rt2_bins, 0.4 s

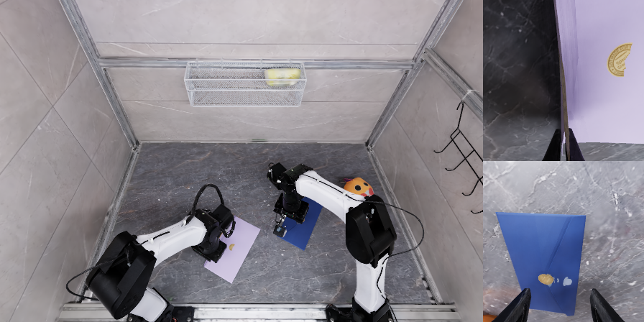R 313 -120 71, -2 -12 -99, 50 86 -11, 59. L 191 167 30, 2 3 -100, -51 -86 -4, 3. Camera -112 65 905, 64 0 -77, 0 -100 1

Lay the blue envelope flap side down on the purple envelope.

0 126 130 115 128 125 128 88 128 128 128 128 128 128 255
